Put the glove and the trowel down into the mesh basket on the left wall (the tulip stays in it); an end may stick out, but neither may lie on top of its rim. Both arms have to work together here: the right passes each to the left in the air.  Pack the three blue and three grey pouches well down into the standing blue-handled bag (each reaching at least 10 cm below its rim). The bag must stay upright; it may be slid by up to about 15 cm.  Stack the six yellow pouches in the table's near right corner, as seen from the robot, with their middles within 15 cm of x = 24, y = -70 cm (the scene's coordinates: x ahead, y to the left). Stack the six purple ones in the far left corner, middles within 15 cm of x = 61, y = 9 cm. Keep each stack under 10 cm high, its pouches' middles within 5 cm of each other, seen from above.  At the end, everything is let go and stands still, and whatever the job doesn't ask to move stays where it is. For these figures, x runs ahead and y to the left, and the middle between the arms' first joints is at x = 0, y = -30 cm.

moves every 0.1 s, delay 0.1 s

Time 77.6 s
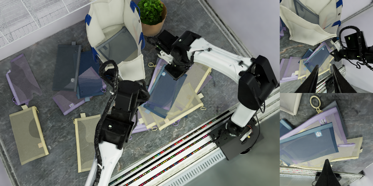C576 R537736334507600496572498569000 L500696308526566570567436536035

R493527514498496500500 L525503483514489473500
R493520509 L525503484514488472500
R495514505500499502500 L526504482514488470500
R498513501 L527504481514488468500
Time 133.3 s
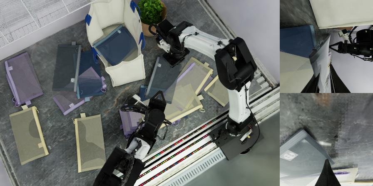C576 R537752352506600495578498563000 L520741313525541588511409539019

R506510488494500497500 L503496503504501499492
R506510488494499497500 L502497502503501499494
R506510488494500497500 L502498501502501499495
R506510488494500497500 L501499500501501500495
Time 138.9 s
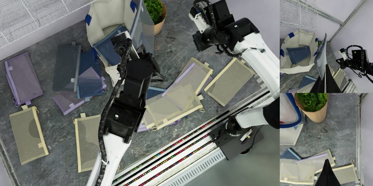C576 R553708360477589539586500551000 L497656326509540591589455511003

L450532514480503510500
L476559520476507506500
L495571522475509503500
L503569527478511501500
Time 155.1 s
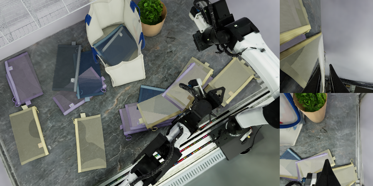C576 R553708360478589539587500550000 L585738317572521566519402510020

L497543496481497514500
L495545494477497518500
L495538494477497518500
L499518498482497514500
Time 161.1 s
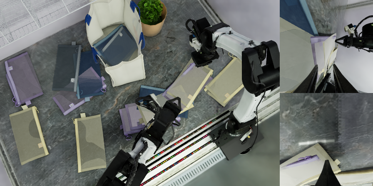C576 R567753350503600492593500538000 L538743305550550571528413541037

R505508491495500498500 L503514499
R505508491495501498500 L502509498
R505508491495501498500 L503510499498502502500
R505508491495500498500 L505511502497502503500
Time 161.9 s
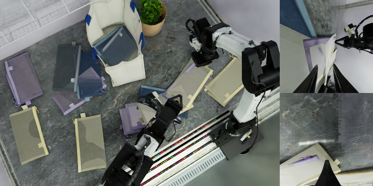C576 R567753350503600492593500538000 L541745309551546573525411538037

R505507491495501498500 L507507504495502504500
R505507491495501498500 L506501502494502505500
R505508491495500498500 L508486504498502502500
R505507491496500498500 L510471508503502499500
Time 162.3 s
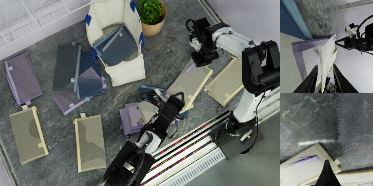C576 R567753350503600492593500538000 L542745312550548572527412540037

R505508491495500498500 L511473509508502495495
R505508491495500498500 L512475510513502491495
R505508491495500498500 L511476509512502492492
R505508491495500498500 L510482506510502494492
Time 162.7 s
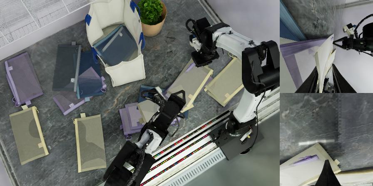C576 R567753350503600492593500538000 L544743314551545573525411537032

R504508491495500498500 L508486503507502496492
R504508491495500498500 L507486503506502496492
R504508491495500498500 L507486503505502497492
R504508491495500498500 L507487502505502497492
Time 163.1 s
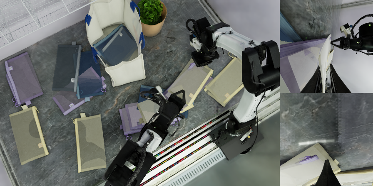C576 R567753350503600492593500538000 L544742314552541575523409535020

R504508491495500498500 L506489502504502498492
R504508491495500498500 L506490502504502498493
R504509490495500498500 L504494502503502499494
R504509490495500498500 L503496501502501499495
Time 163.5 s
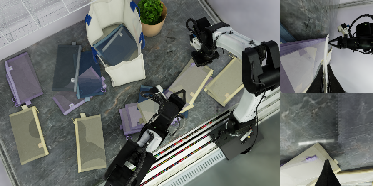C576 R567752350504600492593500538000 L545740315553538576521408532009

R504509490495500499500 L502498501501501500495
R503509490495500499500 L502498501
R503509490495500499500 L500501500
R503509490495500499500 L500502500
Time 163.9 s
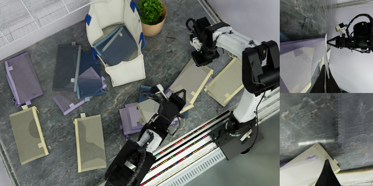C576 R568752350504600492593499538000 L545738315554536576520407529003

R503509490495500499500 L500502500
R505503485493500498500 L501498500500500500506
R507497480490500497500 L502494501
R507477481490500497500 L502475502507500495500
R506457481489500497500 L501456502513500491500
R498442495498499501500 L499449501515499489500
R489434510509498505500 L497445498515499489500
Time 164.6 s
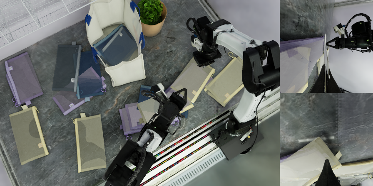C576 R569747348507599486593499537000 L546735316555531577518405525003

R479431519521495511500 L496454497512499491500
R472430525530493515500 L496465497508499493500
R466430525534491517500 L496477497505499495500
R463430528536490519500 L496487496502499498500
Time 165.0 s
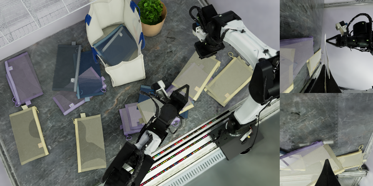C576 R565730353500600504592499540000 L546726317557519580511402516003

R466434521533490518500 L495490496
R470438516530490516500 L495491496
R478456509521492512500 L496492496
R485471506513494508500 L497494498
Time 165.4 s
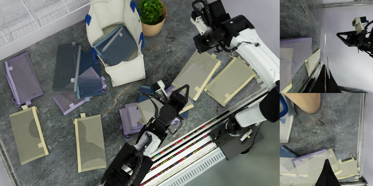C576 R557714358485594532589499546000 L546724316557518580510402514003

R490483505508496506500 L498498499
R492487503505497505500
R492487502505497504500
R492486502505497504500
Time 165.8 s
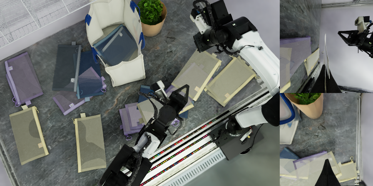C576 R555711359482592536588499548000 L545723316557517580510401514003

R493487502505497504500
R495488501504498503500
R497490501503499503500
R498494501
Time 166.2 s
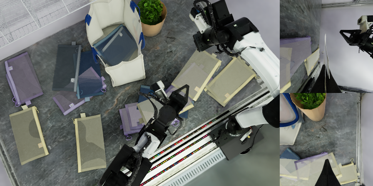C576 R554709360478590538587500550000 L545723316557517580510401514003

R499498501
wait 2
L525503501500504499500
L550506501499508499500
L573504503501511498500
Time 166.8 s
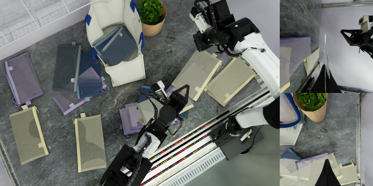C576 R553708360477589539587501550000 L547721316558516580509401513003

L582511503501513498500
L579528501500512499500
L574540501500511499500
L556554500495508505500
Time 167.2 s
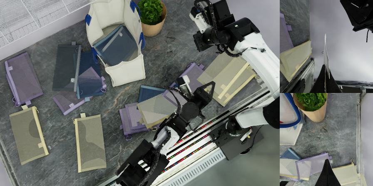C576 R553708360477589539587501550000 L572719318568507573504400506003

L541561498491506509500
L523554500490504511500
L514547504491502510500
L508543503494502507500
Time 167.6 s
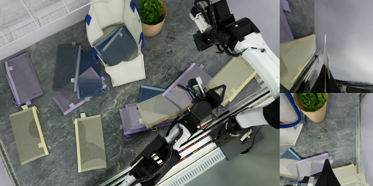C576 R553708360477589539587500550000 L584730318571513569508401510003

L506543501496502504500
L504541499496502504517
L504534498497502503517
L504522499498502502511
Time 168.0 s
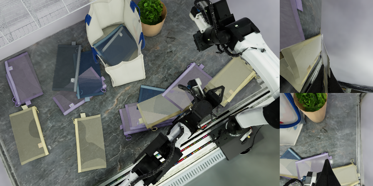C576 R553708360477589539587500550000 L585737318570518569512402514014

L505516500
L502529496491502510500
L498543493483502519500
L497544492480502523500
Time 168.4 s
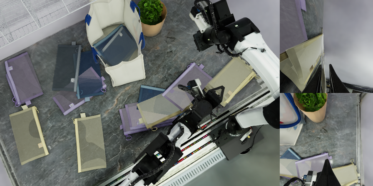C576 R553708360477589539587500550000 L585740318570523568515403517019

L496534492480502523500
L501508497486502517505
L505488501491502512505
L505490500494502508500
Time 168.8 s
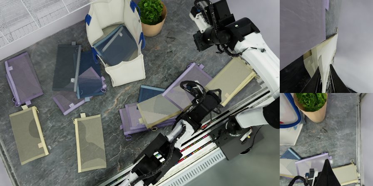C576 R553708360477589539587500550000 L584748317565545562531411532022

L503496498496502506500
L501503496497502505500
L501504496498502504500
L502501497499502503500
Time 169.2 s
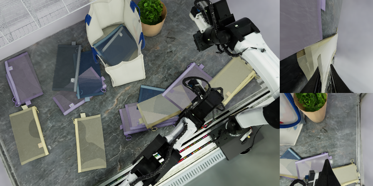C576 R553708360477589539587500550000 L585746318563550560535413535024

L503499498
L503497498
L504496499
L503498498
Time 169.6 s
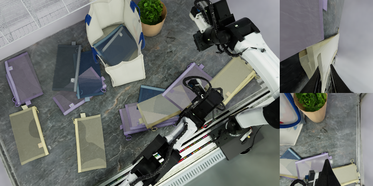C576 R553708360477589539587500550000 L585746318562552559537414536024

L502498499
L501499499
hold
hold
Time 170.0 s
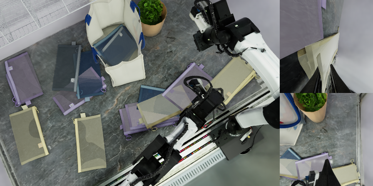C576 R553708360477589539587500550000 L585746317562552559538414536024

hold
R508504506507515498511 L491496492501500499500
R516508511514530498511 L481494483502500498500
R521518506516539498520 L473487475500500499500
R524520501516542499513 L472479475499501500500
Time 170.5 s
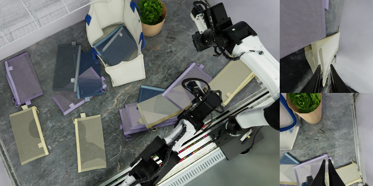C576 R554711360484588545592497539013 L582746313562553558539415536024

R524520499517542500518 L463475476497502502500
R525521498517542501512 L450478475495502504500
R527524495517541501517 L436491473492502508507
R528525493518541501512 L426504475490501510507
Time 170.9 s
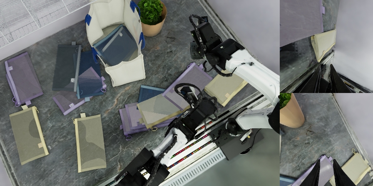C576 R559720357505582557600491504035 L572734304564553555540415536025

R529527491518540500516 L422514475489501512508
R529531490518540500510 L423518472488501512500
R531536489517540499507 L426517469488501511505
R533539486516540499500 L427515467489501511500
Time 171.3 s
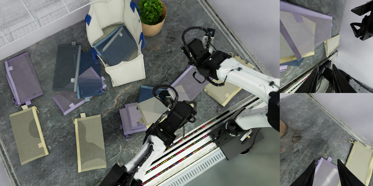C576 R565730354526575561595493469054 L548730297559562552546421541035

R533539485517539500500 L427514466489500510500
R533539485518538500500 L427514466490499509500
R526533488514527499500 L428512470491496508500
R519526492510517498500 L429510474493494506500
